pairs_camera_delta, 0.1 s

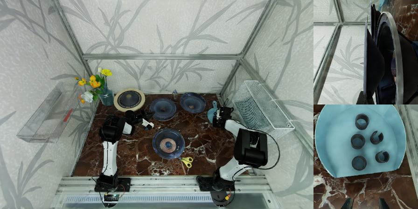R 465 142 962, 28 15 95, 96 4 -29, 34. L -28 65 957, 90 -33 29, -1 64 77, 2. Camera 890, 0 -64 -77

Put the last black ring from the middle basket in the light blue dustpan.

R: grip=-1 | L: position x=+0 y=+1 z=+2 rotation rx=-0.2 ry=-0.1 rz=+0.1 grip=-2
